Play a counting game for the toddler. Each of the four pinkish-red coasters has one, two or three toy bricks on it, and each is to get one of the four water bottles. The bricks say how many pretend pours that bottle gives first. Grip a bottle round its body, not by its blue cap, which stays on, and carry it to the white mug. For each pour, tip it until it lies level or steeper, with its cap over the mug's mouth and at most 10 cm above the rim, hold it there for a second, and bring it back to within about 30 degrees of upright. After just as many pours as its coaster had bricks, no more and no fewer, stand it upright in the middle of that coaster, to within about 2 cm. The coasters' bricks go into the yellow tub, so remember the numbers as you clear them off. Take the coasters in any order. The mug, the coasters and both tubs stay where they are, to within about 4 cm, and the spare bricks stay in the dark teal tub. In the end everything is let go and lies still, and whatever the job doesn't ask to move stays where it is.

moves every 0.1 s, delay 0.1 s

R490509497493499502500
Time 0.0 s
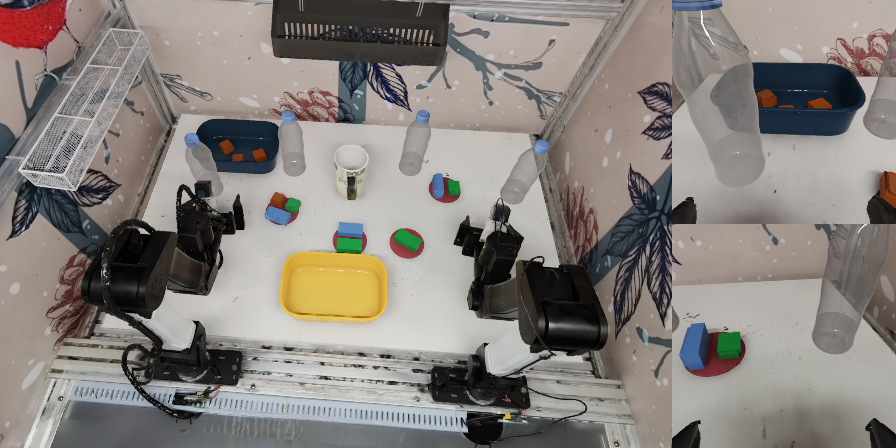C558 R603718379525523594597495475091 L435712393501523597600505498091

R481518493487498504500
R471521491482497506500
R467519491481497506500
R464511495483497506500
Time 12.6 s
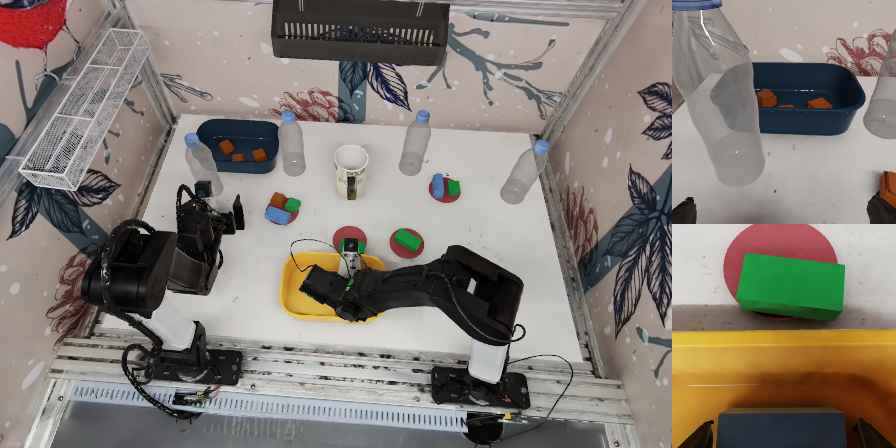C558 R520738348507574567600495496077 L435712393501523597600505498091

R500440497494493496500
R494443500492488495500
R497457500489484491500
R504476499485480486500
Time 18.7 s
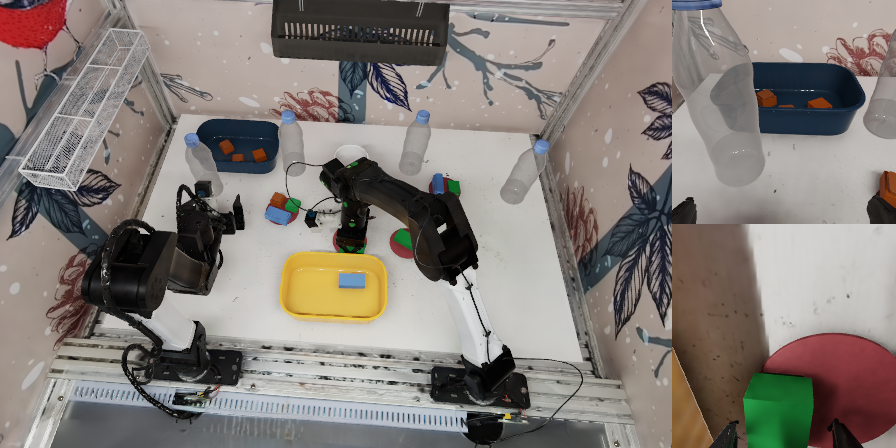C558 R519737376492599490514511598049 L435712393501523597600505498091

R500507500
R500506499
R500506499
R500506499
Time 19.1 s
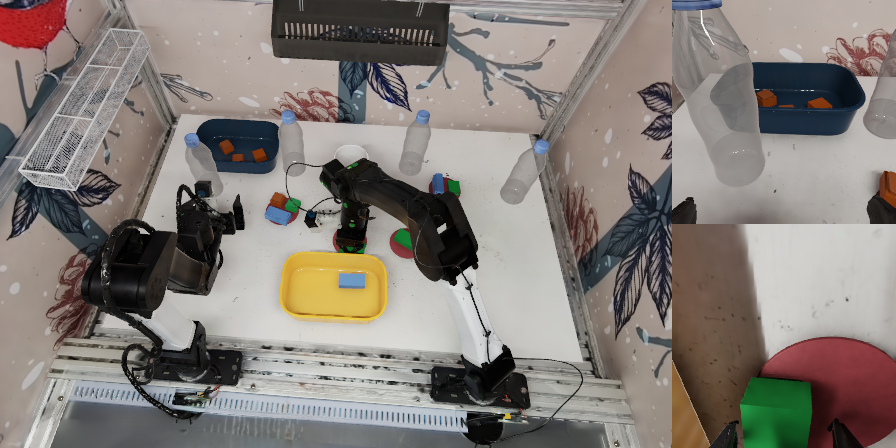C558 R519738376492599490514511598049 L435712393501523597600505498091

R500504499
R500503500
hold
hold
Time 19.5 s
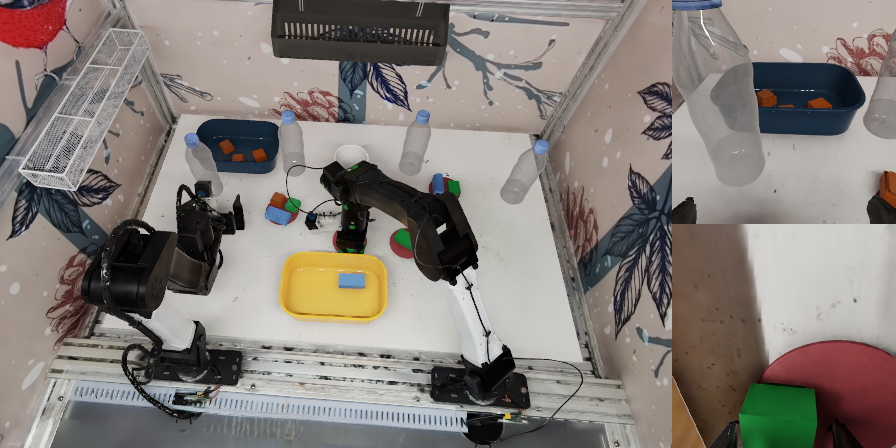C558 R519739376492599490514511598049 L435712393501523597600505498091

hold
hold
hold
R500499499500500499460
R500499499500500499460
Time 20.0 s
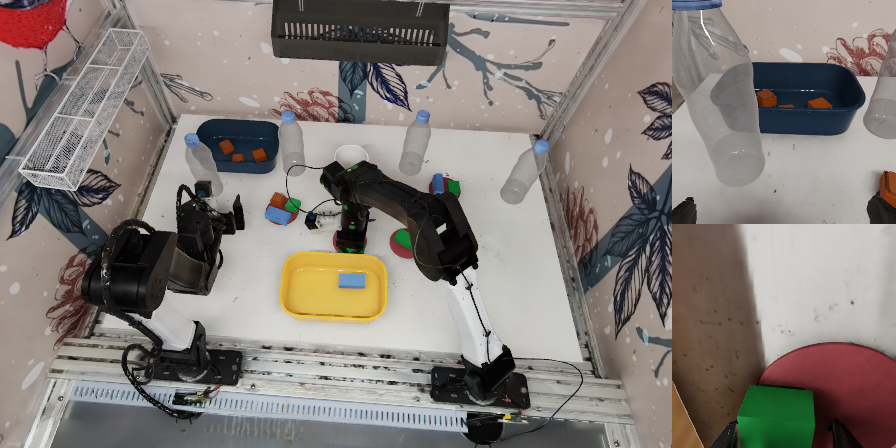C558 R519739376492599490514511598031 L435712393501523597600505498091

R501499500500500499469
R501500500499500499469
R501499500499500499470
hold
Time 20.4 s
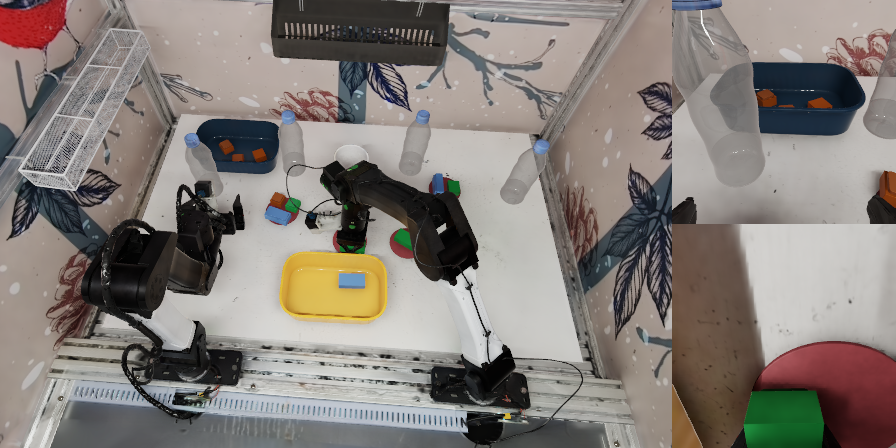C558 R519739376492599490514511598031 L435712393501523597600505498091

hold
R500487500
R502474500499500499490
R502457501501500499490
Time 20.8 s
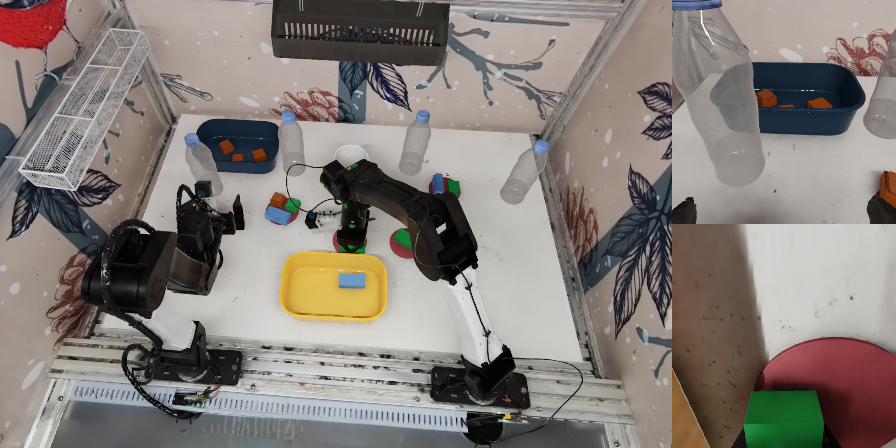C558 R519736376493599489514512598031 L435712393501523597600505498091

R503444502503499499490
R504438493507498501490
R506434484511498503490
R506445469509497504490
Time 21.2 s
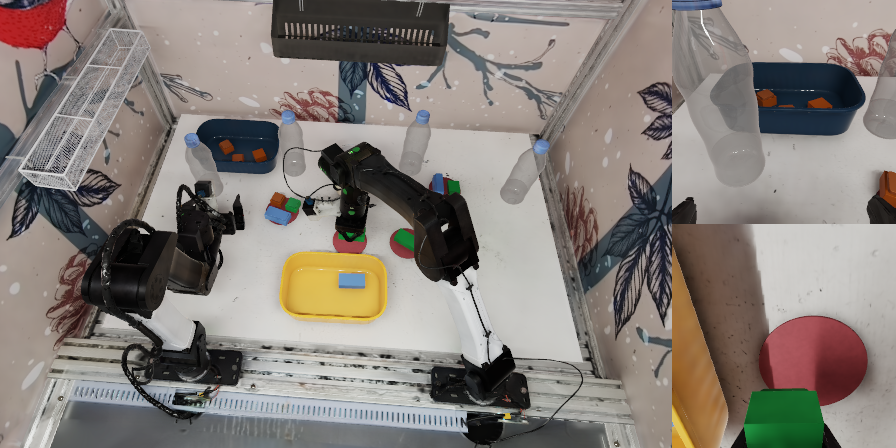C558 R519722377491599493514508599031 L435712393501523597600505498091

R503458459507497504490
R502476458504497502490
R501495460502497501490
R500504463502498502490
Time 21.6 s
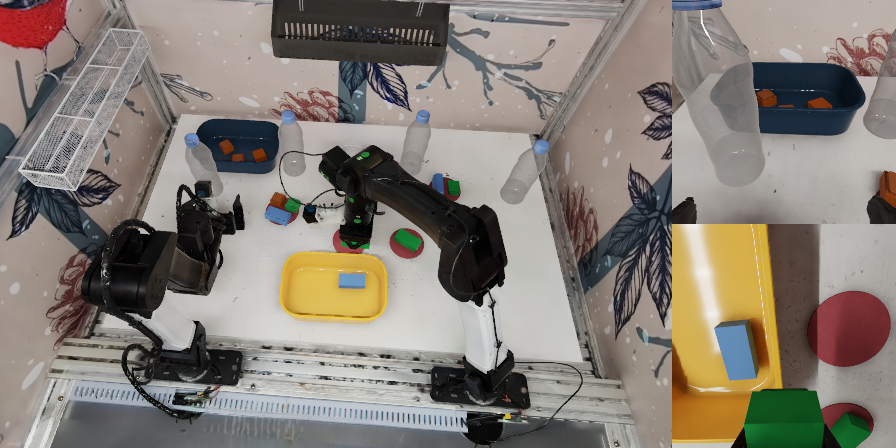C558 R520713362491599495509506599031 L435712393501523597600505498091

R499506465502498503490
R498509469502498504490
R497513471502498504490
R497518471501498504490
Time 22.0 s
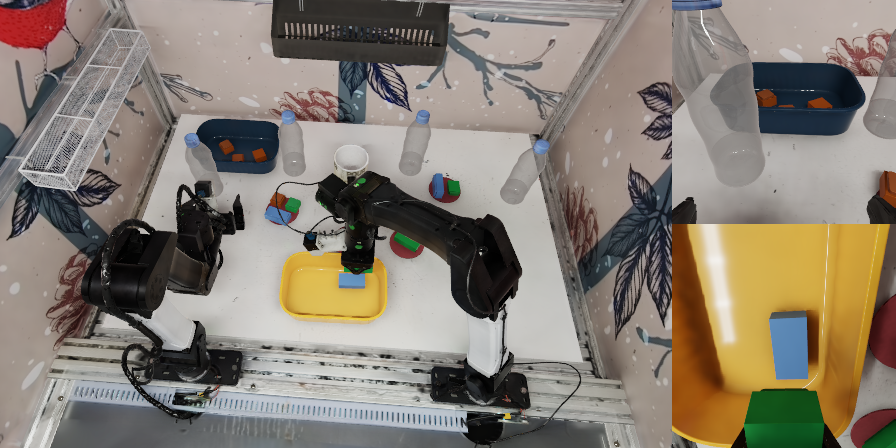C558 R521718349494599491506509599031 L435712393501523597600505498091

R497523475501499504490
R496523481501499505490
R495520486502499505490
R493516491503499505490
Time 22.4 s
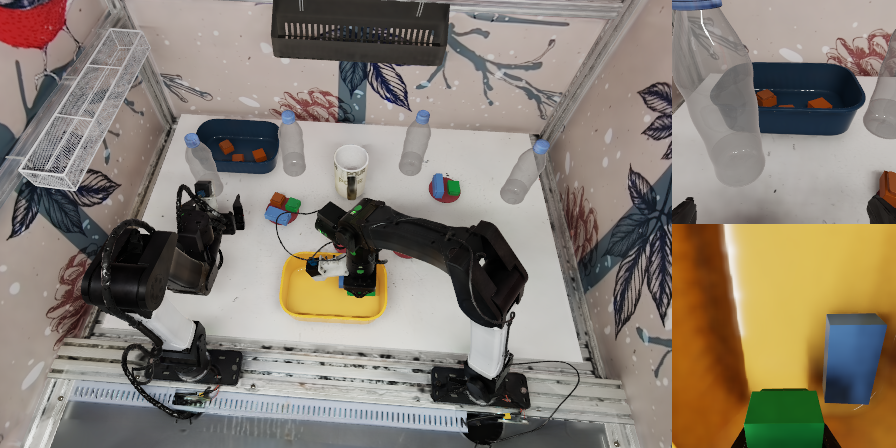C558 R523728341497599487505513599031 L435712393501523597600505498091

R492512494503499506490
R493510497503500505490
R495509499502500505490
R495507500502500504490
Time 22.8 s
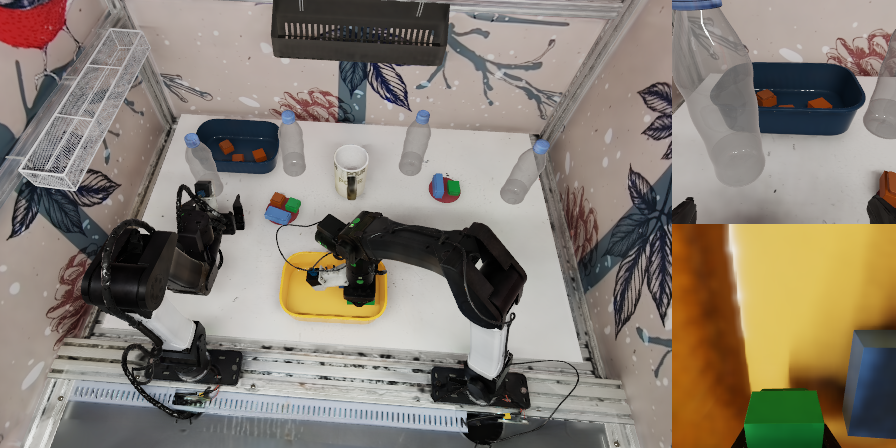C558 R522733339496599488505512599031 L435712393501523597600505498091

R496508499502500503490
R497508498501500503490
R498510497
R499511497
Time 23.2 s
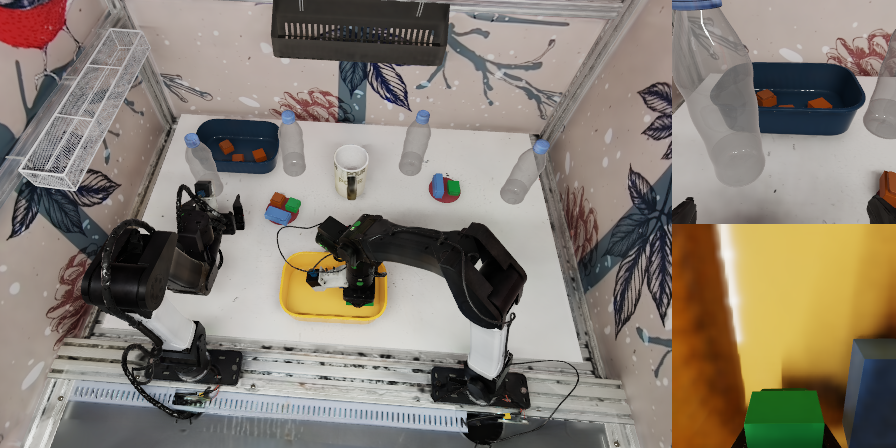C558 R522735339495599489505511599031 L435712393501523597600505498091

R498509497
R498507498
R498505498
R498504498
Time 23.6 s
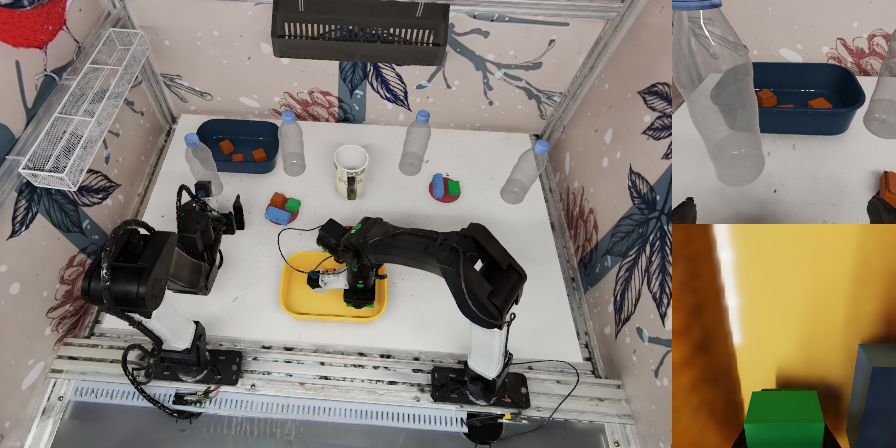C558 R522736339494599489505511599031 L435712393501523597600505498091

R499504497
R499504497
R499503497
R498501498
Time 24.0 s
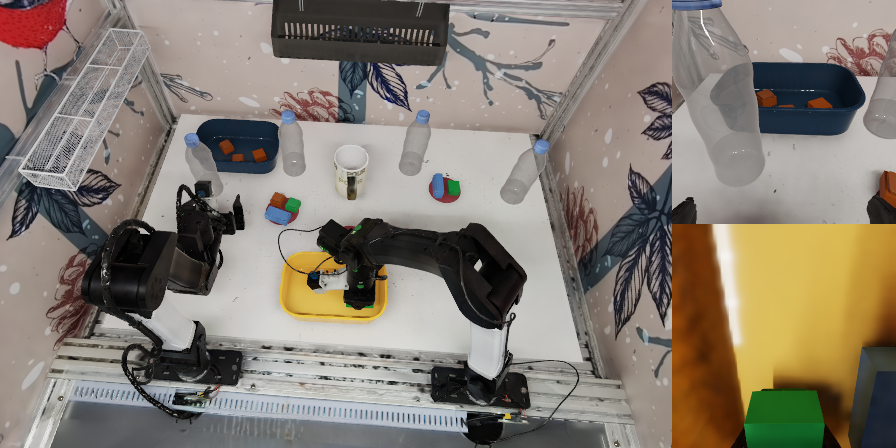C558 R522737338494599489505511599031 L435712393501523597600505498091

R498500499
R499500500
hold
hold
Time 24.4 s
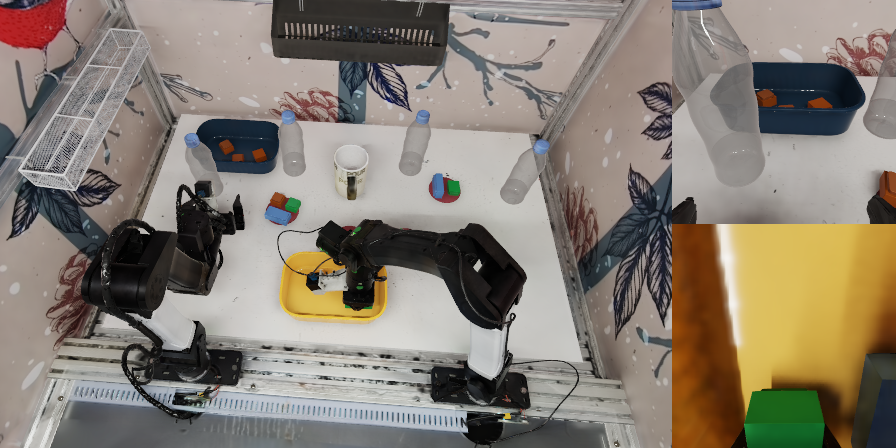C558 R521737338493599489504511599031 L435712393501523597600505498091

hold
R501499500500500499516
R501499500500500499516
R501500500500500499514
hold
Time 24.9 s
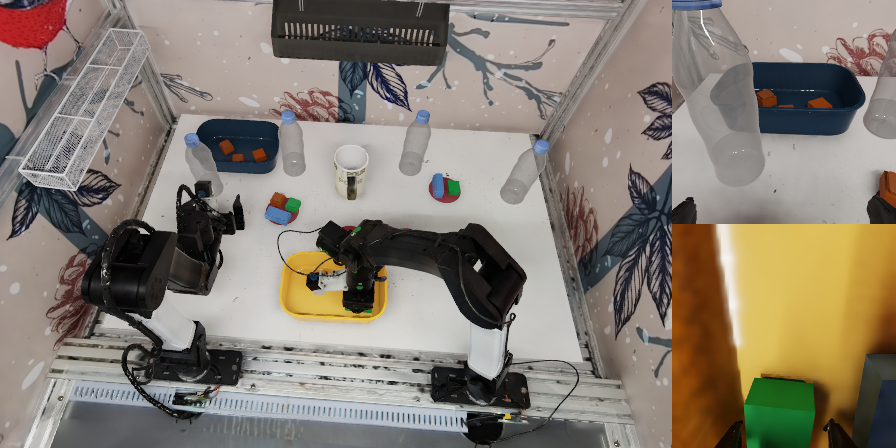C558 R521737338493599489504511599045 L435712393501523597600505498091

hold
hold
R502486499
R504472498499500498500
R506454502500501499500
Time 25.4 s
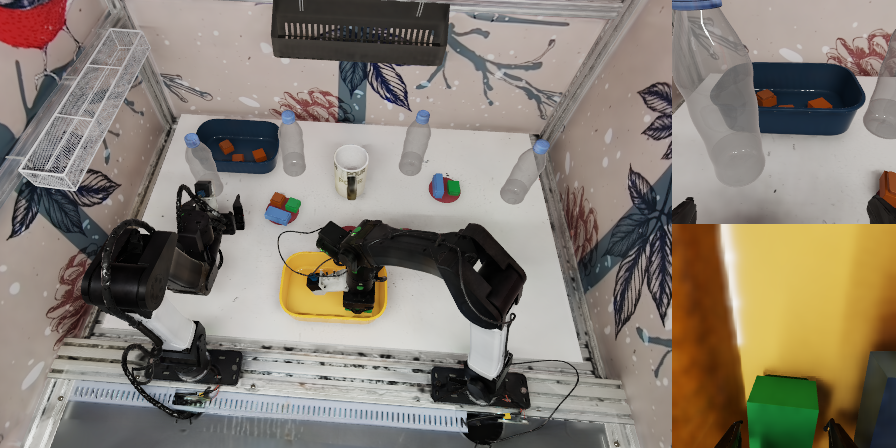C558 R523736337495599488504513599045 L435712393501523597600505498091

R506440507501502501500
R514439522504507506500
R522444534506512509500
R528460540506515509500
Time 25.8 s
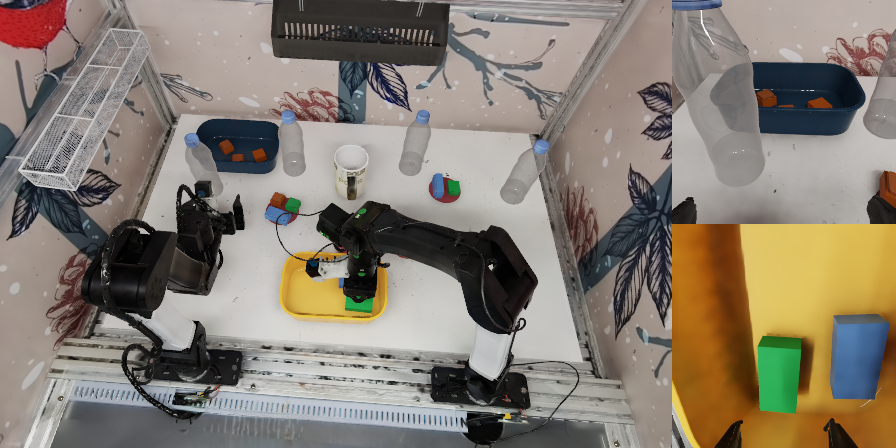C558 R525720343490599492511510599045 L435712393501523597600505498091

R525471540506513509500
R518479535506510509500
R516483535507509510500
R517484538508510511500
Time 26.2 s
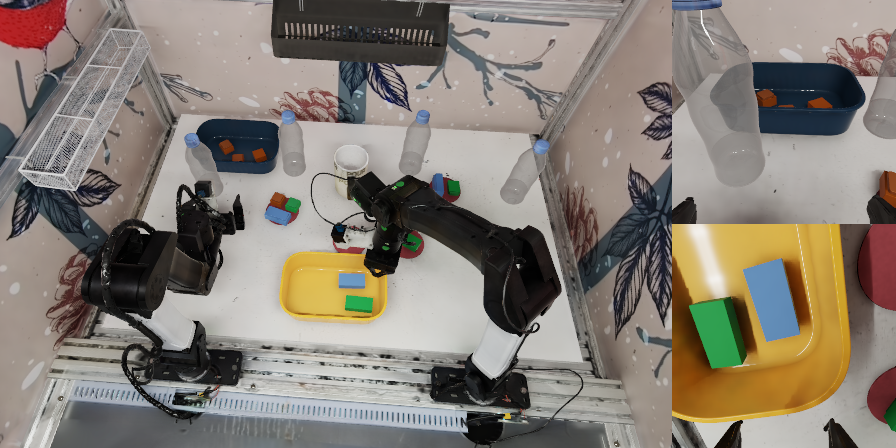C558 R535716353485599496527508596045 L435712393501523597600505498091

R517485541510510511500
R519491542510510510500
R519496541510509509500
R518500538510509509500
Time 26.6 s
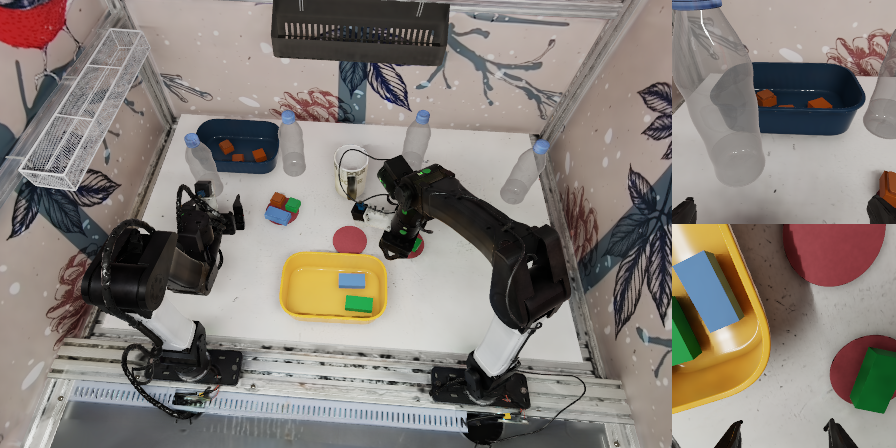C558 R544715363479598504541505591045 L435712393501523597600505498091

R520506537509509508500
R518509534508507507500
R515509532508506506500
R512510529507504505500
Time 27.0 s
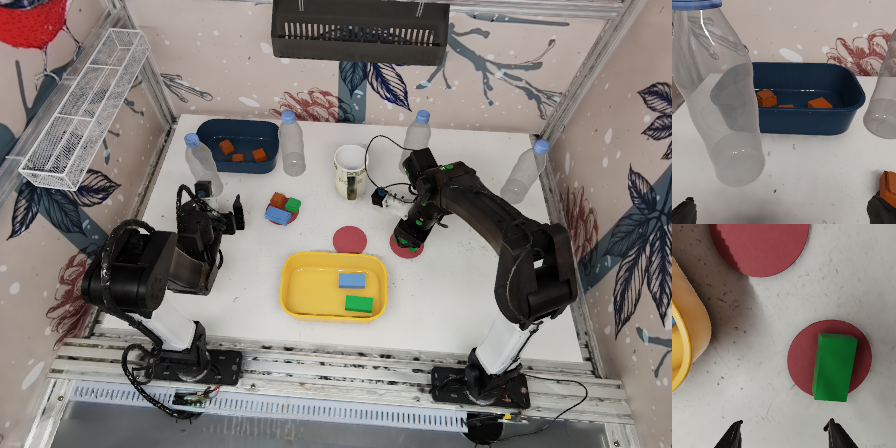C558 R553718371476596512552502586045 L435712393501523597600505498091

R506508521505502504500
R503509517505501504500
R502509514504500504500
R503511513504500503500
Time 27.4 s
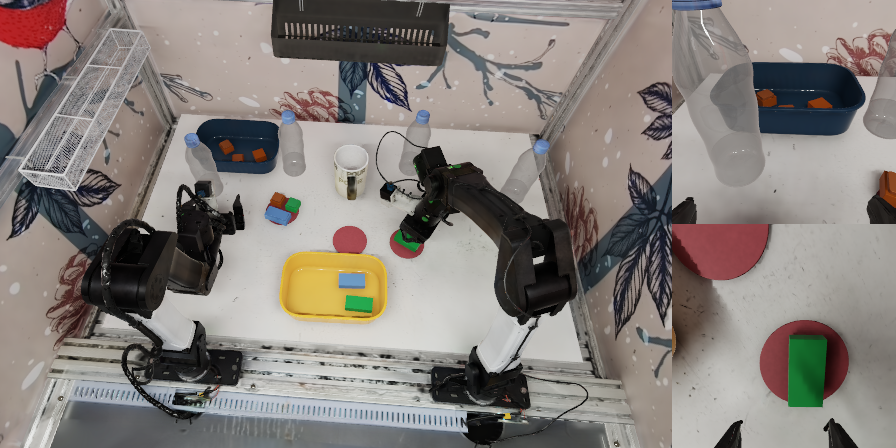C558 R555721375475596514555502584045 L435712393501523597600505498091

R504510513504500503500
R503509512504500502500
R502507512504500502500
R502507513504500502500
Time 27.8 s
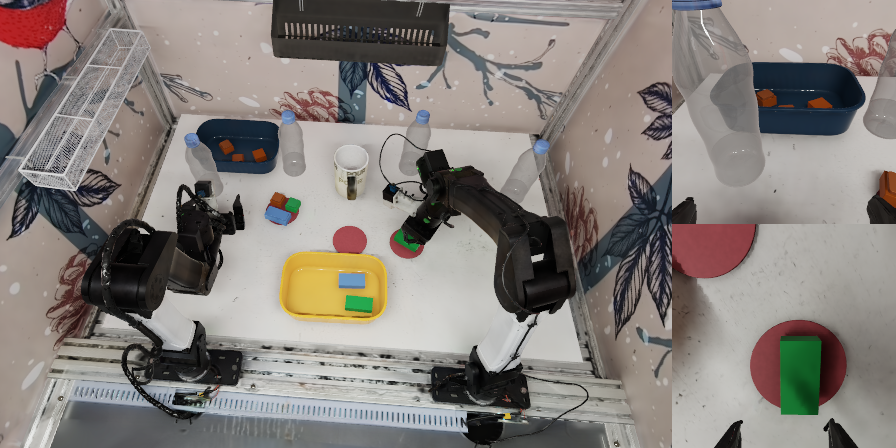C558 R557724376475596515556502583045 L435712393501523597600505498091

R503508512504500502500
R503506510503500502500
R501503509503500502500
R500501508503499502500
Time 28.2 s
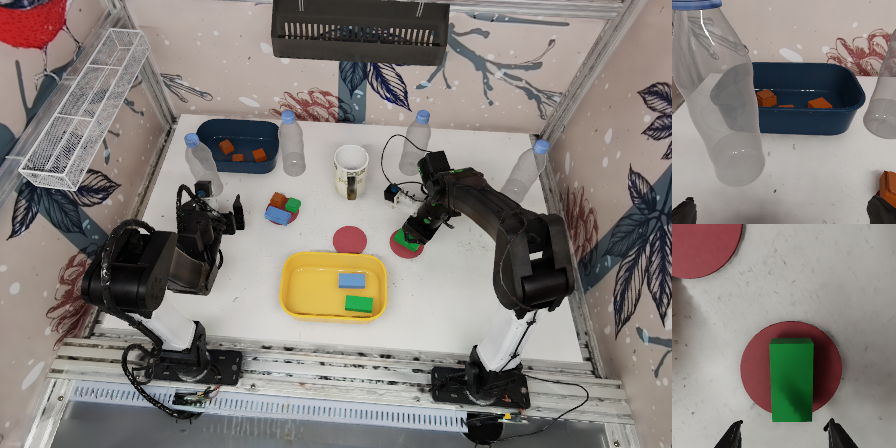C558 R558726377475596515557502582045 L435712393501523597600505498091

R499500508503499502500
R499500507503499502500
R499500507503499502500
R500500506503499502500
R500500504
